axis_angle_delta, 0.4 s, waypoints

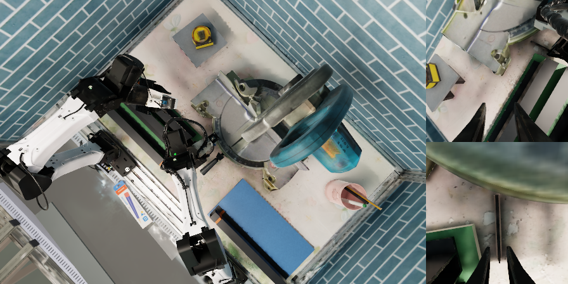R 249 72 18, 32 -4 -95, -15 -99 -1, 23. L 294 258 169, 46 -38 -80, -83 -51 -24, 40. Camera 280 24 909, 3 4 -100, 70 -71 0

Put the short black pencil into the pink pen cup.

right position: 0.0 -0.1 -0.9; rotation: -0.38 0.05 0.92 1.4; gripper: 1.1
left position: 0.0 -0.1 -0.1; rotation: -0.46 0.11 -0.88 0.2; gripper: 3.9
